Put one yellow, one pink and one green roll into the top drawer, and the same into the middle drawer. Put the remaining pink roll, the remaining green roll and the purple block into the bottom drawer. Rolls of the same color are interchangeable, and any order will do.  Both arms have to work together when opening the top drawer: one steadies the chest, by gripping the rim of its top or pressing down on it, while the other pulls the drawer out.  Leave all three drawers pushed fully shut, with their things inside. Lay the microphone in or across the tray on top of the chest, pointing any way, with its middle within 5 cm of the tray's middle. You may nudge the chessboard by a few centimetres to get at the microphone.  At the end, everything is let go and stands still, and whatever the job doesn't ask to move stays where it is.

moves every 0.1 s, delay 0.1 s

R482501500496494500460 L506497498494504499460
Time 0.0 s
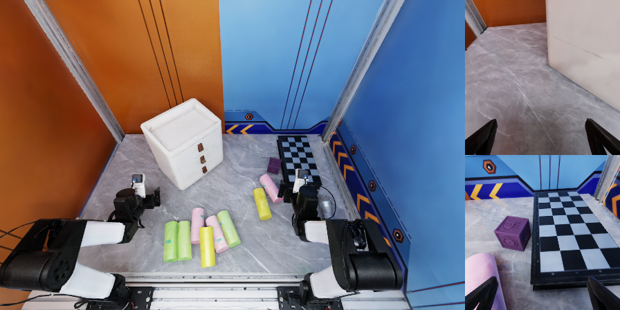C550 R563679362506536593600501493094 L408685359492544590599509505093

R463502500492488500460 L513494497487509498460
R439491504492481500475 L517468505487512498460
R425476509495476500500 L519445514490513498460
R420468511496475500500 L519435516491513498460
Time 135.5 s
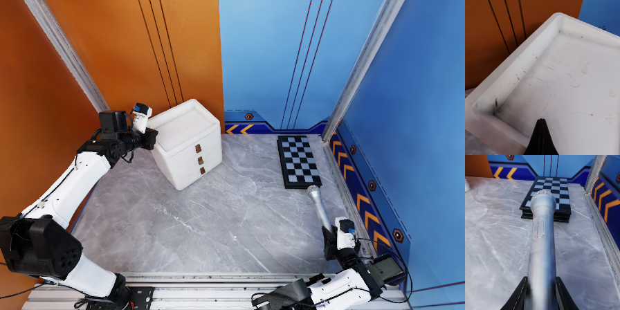C550 R581673313490538592599495513028 L427630388528551582594501467000

R467464537509498501490 L499515499495499501500
R462458541511497500490 L498514499495499501500
R462452544513496499490 L498515499495499501500
R458446547514495498490 L498515499495499501500
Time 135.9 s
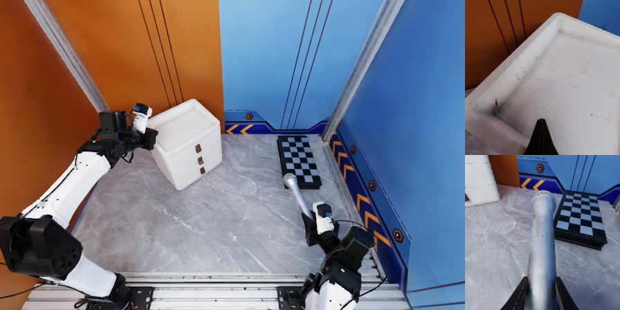C550 R562667323473536590595495530028 L427630388528551582594501467000

R455437551517494498490 L498515499495499501500
R452429554520493497490 L498515499495499501500
R449424555523492498490 L498515499495499501500
R445423553524489500490 L499515499495499501500
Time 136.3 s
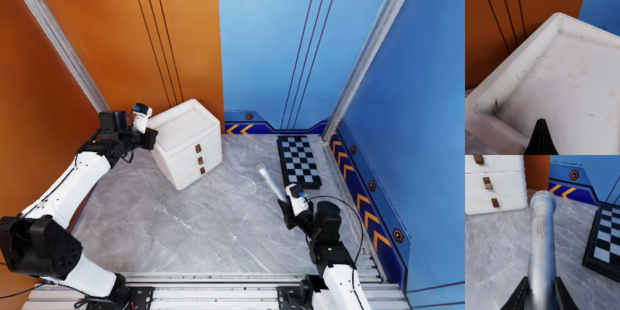C550 R541661335457538582588495548028 L427630388528551582594501467000

R441423551524487501490 L498514499495499501500
R437424547523484503490 L498514499495499501500
R433425544522481503490 L498515499495499501500
R433430542519480503490 L499515499495499501500
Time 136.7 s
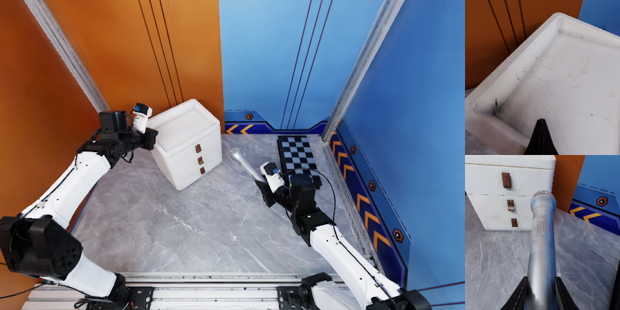C550 R521650349443535575577491563028 L427630388528551582594501467000

R431436538517478503490 L498515499495499501500
R432443537514478502490 L498515499495499501500
R432451536510479501490 L498515499495499501500
R434458537507481498490 L498515499495499501500
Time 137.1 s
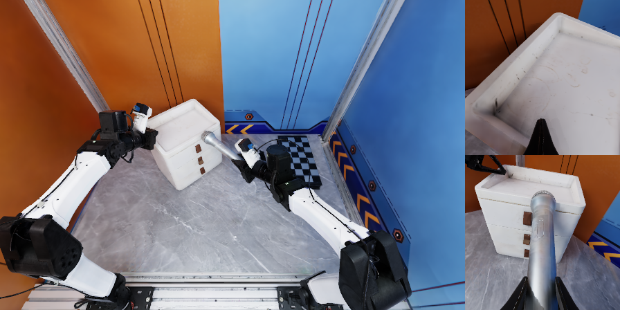C550 R500638364429530564563486577028 L427630388527551582595501467000

R500500500500500500490 L499514499495500500500
R500500500500500500490 L499514499495500500500
R520513477 L499513500496500500500
R511496492 L499513500496500500500
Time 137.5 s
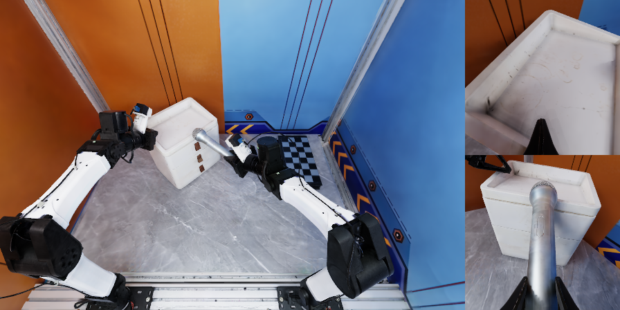C550 R495641365427535558558488580028 L427631387527551581595501468000

R507485501506502503490 L499513500496500500500
R505480502507501503490 L499513500496500500500
R504479502508501504490 L499513500496500500500
R504478502508501504490 L499513499496500500500
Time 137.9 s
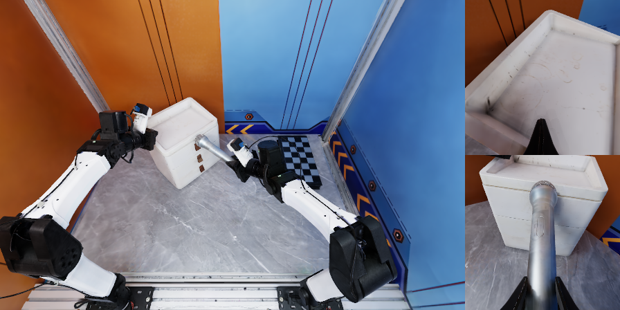C550 R497644363428539557559491580028 L427631387527551581595501468000

R503477502508501504490 L499513500496500500500
R502477503508501504490 L499513500496500500500
R501480503508500503490 L499513499496500500500
R500486503506500503490 L499513499496500500500
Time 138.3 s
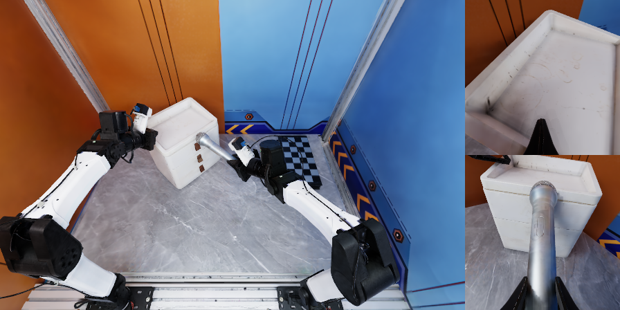C550 R497641363428536559559489580028 L427631387527551581595501468000

R500493502503500501490 L499513500496500500500
L499513500496500500500
L499513500496500500500
L499513500496500500500
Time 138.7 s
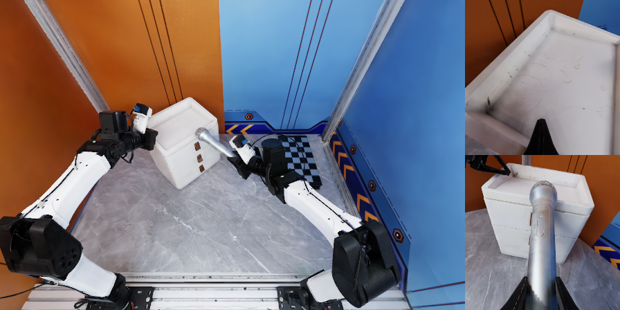C550 R498639364427532561560487579028 L427631387527551581595501468000

R502489500496503502490 L499513500496500500500
R504477501493507504490 L500513500496500500500
R504458503494510507490 L499513500496500500500
R503441507497512509490 L499513499496500500500
R493445513497516510490 L499513500496500500500
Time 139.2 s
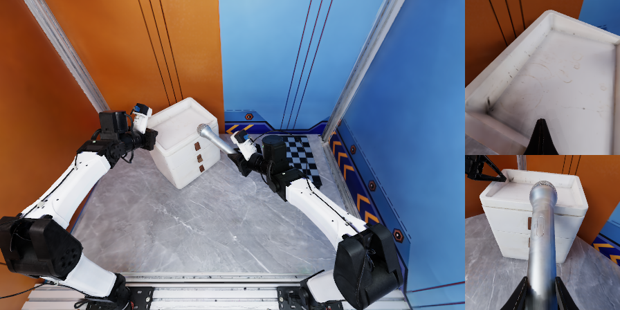C550 R499632365429532563564492576028 L427631387527551581595501468000

R482459517494518510490 L499513500496500500500
R466483521489520509490 L499513500496500500500
R457503529485522507490 L499513500496500500500
R454520534481523505490 L499513500496500500500
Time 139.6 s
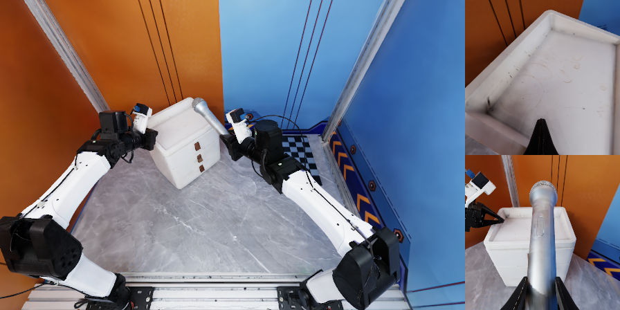C550 R490614368434523572574501568028 L427631387527551581595501468000

R455526533480523504490 L499513500496500500500
R463524528483521503490 L499513500496500500500
R469519523485519502490 L499513500496500500500
R476519519486516501490 L499513499496500500500
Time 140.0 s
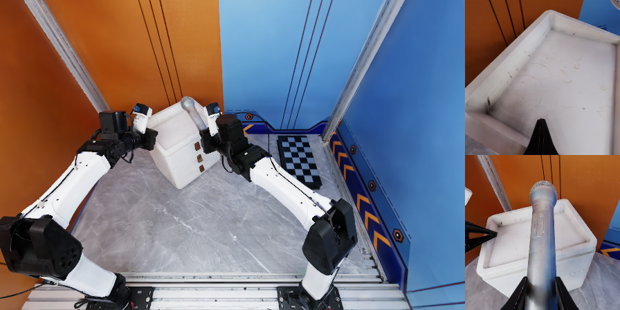C550 R473619376444532577583515554028 L427631387527551581595501468000

R479519517487514500490 L499513500496500500500
R480523514487512499490 L499513500496500500500
R479527513487511498490 L499513500496500500500
R476523511490507498490 L499513500496500500500
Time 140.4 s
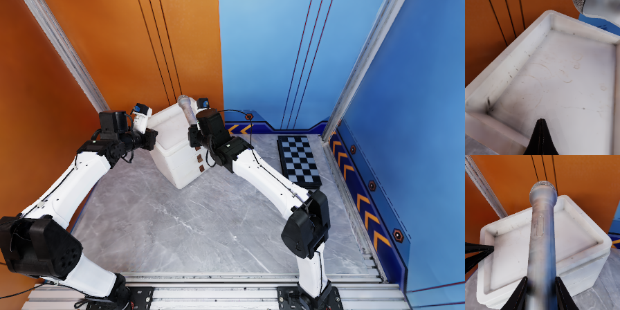C550 R465620381451537579587523544028 L427631387527551581595501468000

R473518509493503499490 L499513499496500500500
R482515505495502498490 L499513500496500500500
R491513503496502498490 L499513500496500500500
R497513501497502497490 L499513500496500500500
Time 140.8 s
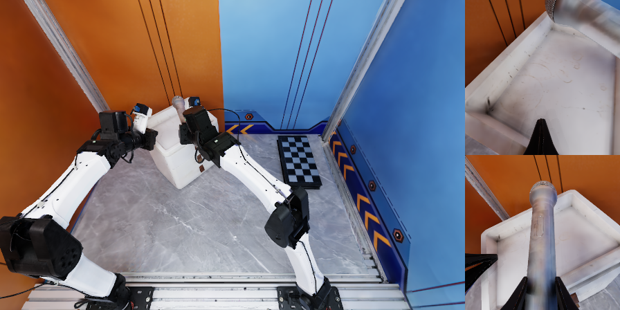C550 R457621383451540578587527541028 L427631387527551581595501468000

R498512501497502497490 L499513500496500500500
R497511502498502497490 L499513500496500500500
R497511502498502497490 L499513500496500500500
R498511502499502497490 L499513499496500500500
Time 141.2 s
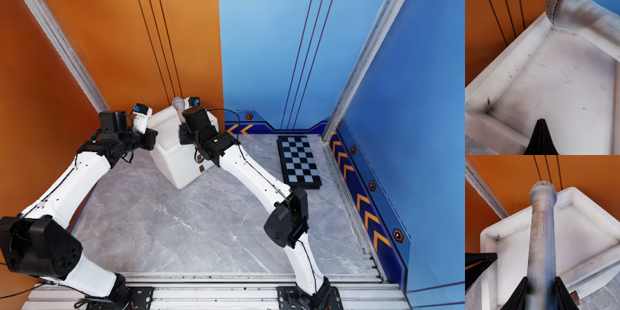C550 R457622383452541577587528540028 L427631387527551581595501468000

R498510501499501497490 L499513500496500500500
R499506500 L499513500496500500500
R500503500 L499513500496500500500
L499513499496500500500
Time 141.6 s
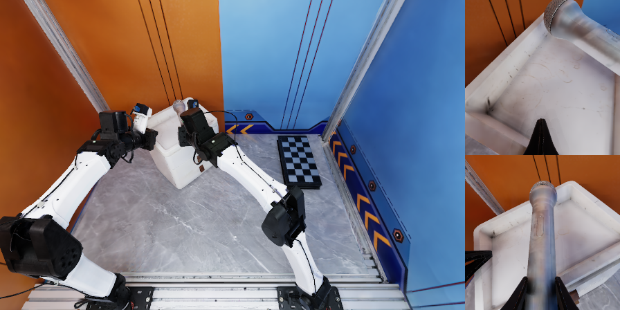C550 R457625384454544577589526538028 L427631387527551581595501468000

R500498500 L499513500496500500500
R500498500 L499513500496500500500
R500498500 L499513500496500500500
R500498500 L499513500496500500500
R500498500 L499513500496500500500
R500498500 L500513500496500500500
R500498500 L499513500496500500500
R500498500 L499513500496500500500
R500498500 L499513500496500500500
L499513499496500500500
L499513500496500500500
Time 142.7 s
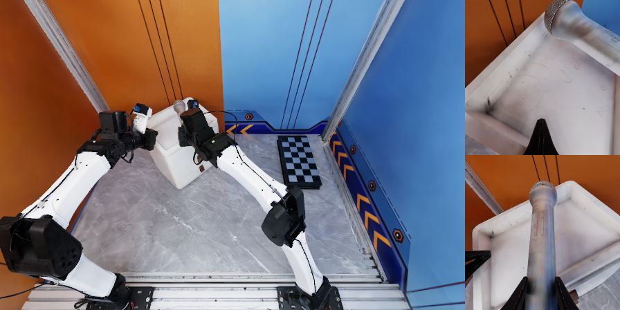C550 R457625384454544577589526538028 L427631387527551581595501468000

L499513500496500500500
L499513499496500500500
L499513499496500500500
L499513500496500500500
R497501503501500502490 L499513500496500500500
R494502506503500503490 L499513500496500500500
R493508507503500503490 L499513499496500500500
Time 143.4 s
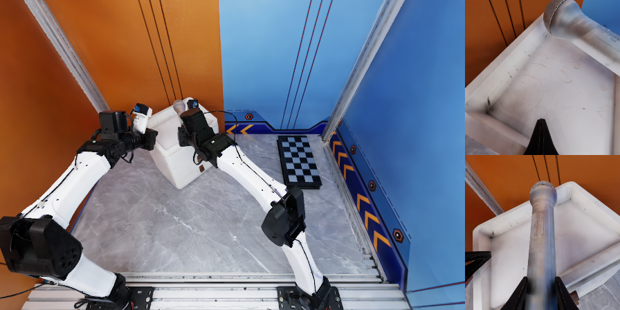C550 R457625384454543578589526538028 L427631387527551581595501468000

R493514507 L499513500496500500500
R495521505499500500490 L499513500496500500500
R498523503498500498490 L499513500496500500500
R498516502 L499513500496500500500
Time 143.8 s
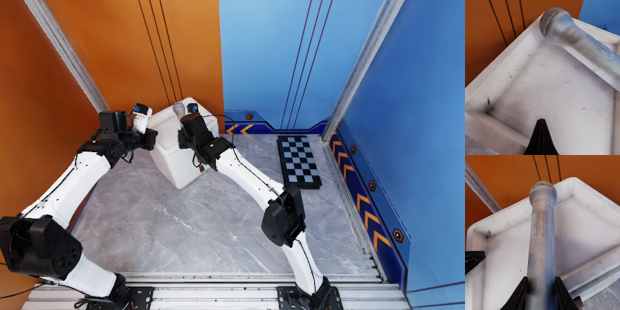C550 R455629385453542578588526539028 L427631387527551581595501468000

R499512502 L499513500496500500500
R499506502 L499513499496500500500
R499505502 L500513499496500500500
R499506502 L499513500496500500500
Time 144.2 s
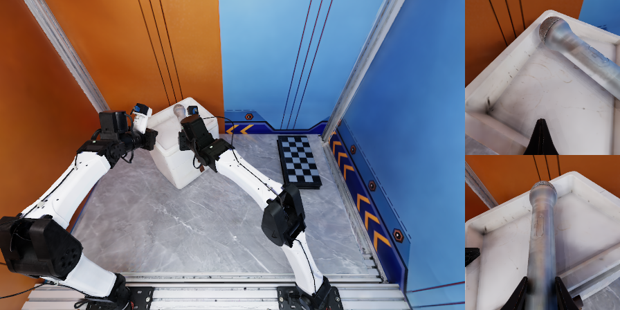C550 R455631385454543578589526539028 L427631387527551581595501468000

R499506502 L499513500496500500500
R499506502 L499513500496500500500
R499506501 L500513500496500500500
R499506501 L499513500496500500500
R499505501 L499513500496500500500
R499505501 L500513500496500500500
R500504501 L499513500496500500500
R500504500 L499513500496500500500
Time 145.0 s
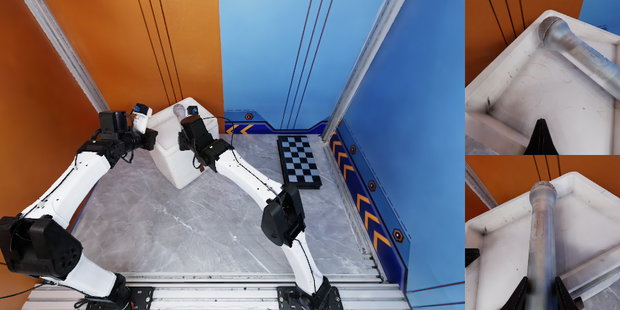C550 R455632386453542578588526539028 L427631387527551581595501468000

R500504500 L499513500496500500500
R500504500 L499513500496500500500
R500504500 L499513500496500500500
R500504500 L499513500496500500500
R500504500 L499513500496500500500
R501504500 L499513500496500500500
R500504500 L499513500496500500500
R500504500 L500513499496500500500
R500503500 L499513500496500500500
R501503500 L499513500496500500500
R501504500 L499513500496500500500
R501504499 L499513500496500500500
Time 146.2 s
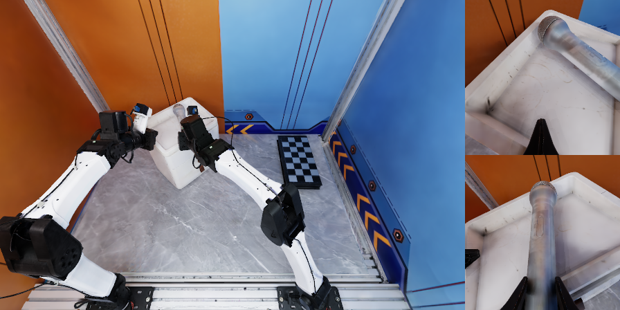C550 R455631386453542578588526539028 L427631387527551581595501468000

R501503499499500499514 L499503495492500501500
R501503499498500499514 L499493490488500501500
R501506498497500498513 L499474491489500501500
R502505496497499498500 L499456495495500500500
R508491491497499498500 L500447491503501500500
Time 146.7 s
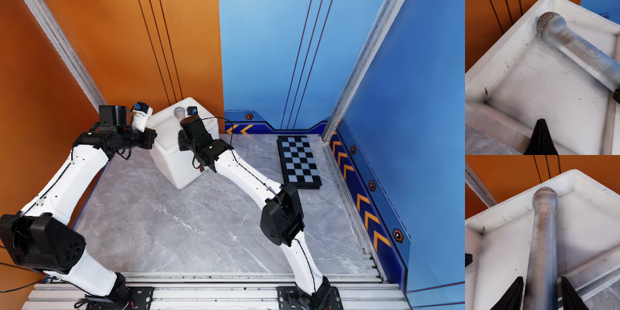C550 R455632386454543578589526539040 L427631384526563573595498468000

R515478487496498498500 L501441487510502499500
R520467480498499499500 L500444473513503498500
R524456475501499502500 L498440462516503497500
R533448466505500505500 L495432462521502498500
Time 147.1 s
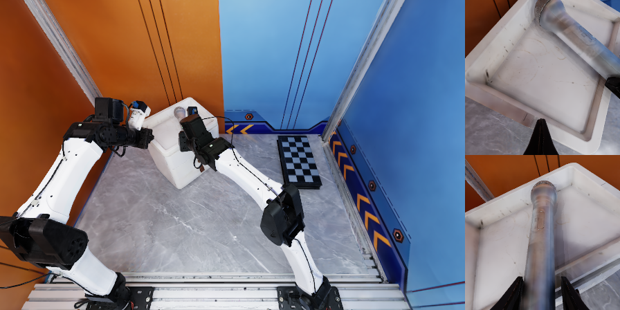C550 R456633384455548575589524538041 L426628377526571566595495469000

R539441459507501507500 L492430469524500499500
R540446458507501507500 L494440488523500499500
R535451462506501506500 L496454502519500499500
R523462475506501505500 L497462510517500499500
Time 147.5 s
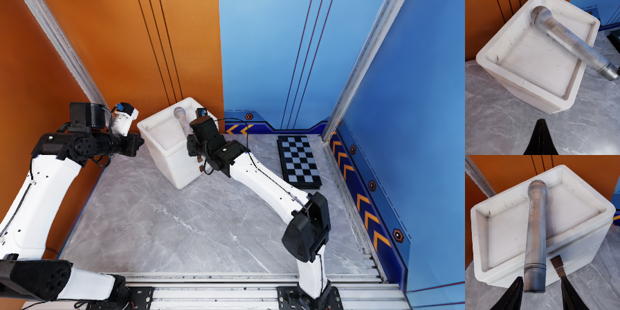C550 R467626372455549575589524538041 L425619364526566570595496469000

R513473487505501504500 L498464512517500499500
R508481494504501504500 L498463513517500499500
R507483496503501503500 L498461513517500499500
R506481496504501504500 L498460513518501499500
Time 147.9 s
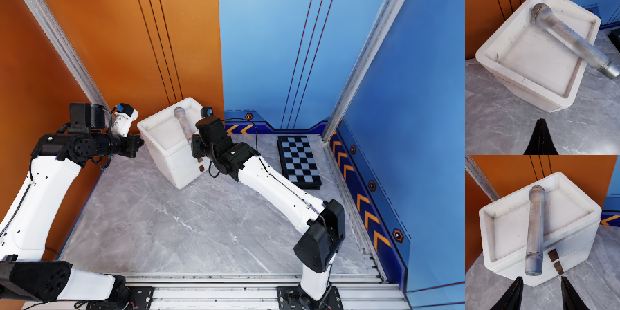C550 R470623369454547575589524538041 L424620364526567570595496469000

R505478496504501504500 L500461512517501499500
R505479496504501504500 L501465510516501500500
R505480497504501504500 L503472508512502500500
R503486498503501503500 L502482507509501500500
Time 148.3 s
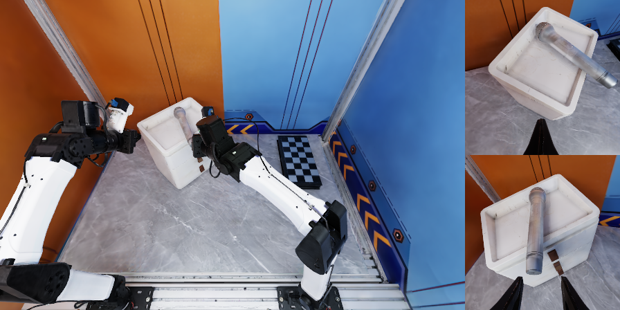C550 R471620368454546576589525539041 L423613366525560576595499469000

R501495500 L502491506505501500500
R499503501 L502499504
R499507501 L502503501
R499506501 L501505500
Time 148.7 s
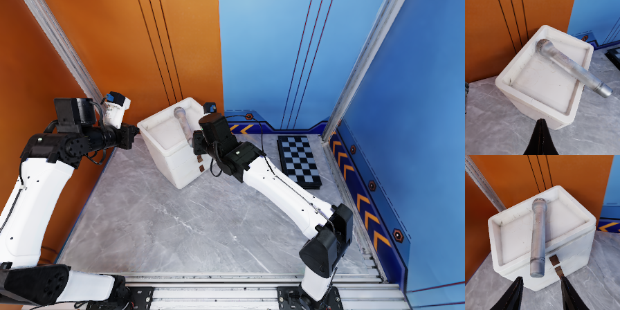C550 R472616368453542578588526539041 L424609368526554580595501469000

R499506501 L501506500
R499505501 L501506499
R499505501 L501506499
R499505501 L500505499
R499505501 L500504499
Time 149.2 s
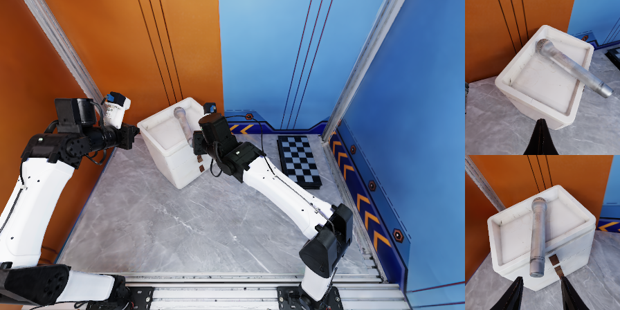C550 R472616368453542578588526539041 L424609368526554580595501469000

R499505501 L500502500
R499505501 L500502500
R499504501
R499504501
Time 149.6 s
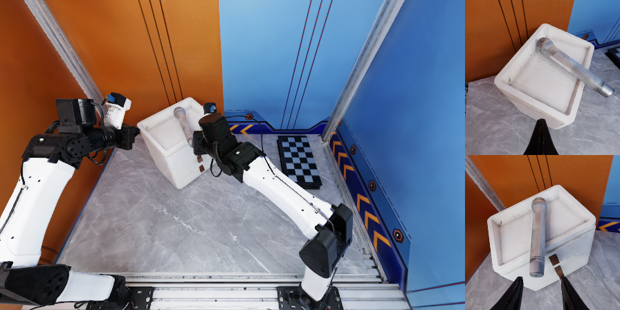C550 R472616368453542578588526539041 L424610368526555579595501469000

R499504501
hold
hold
hold
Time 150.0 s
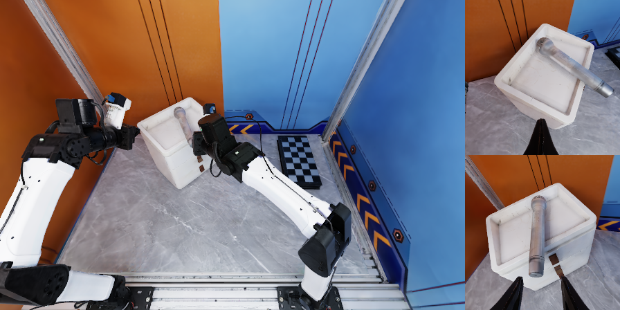C550 R472617368454543578589526539041 L424610368526555579595501469000

hold
R502503504506490498500
R505505509513479496500
R514516516517474494500
R522509521521473495500
R517503522523475497500
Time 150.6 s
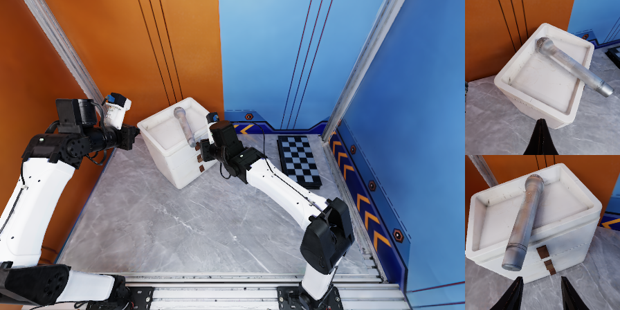C550 R477632373448547571585518550041 L424610367526555579595501469000

R507501522523476499500
R493507522521479499500
R484522523516482499500
R480530521511486498500
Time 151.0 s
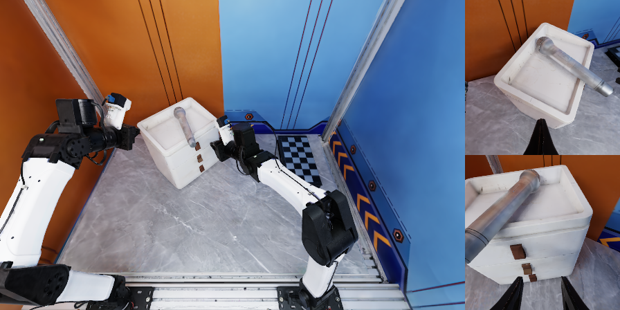C550 R482639382437539568575507566041 L424610367526555579595501469000

R481528519508489498500
R484513516507492500500
R485499516506494501500
R486488516506496502500
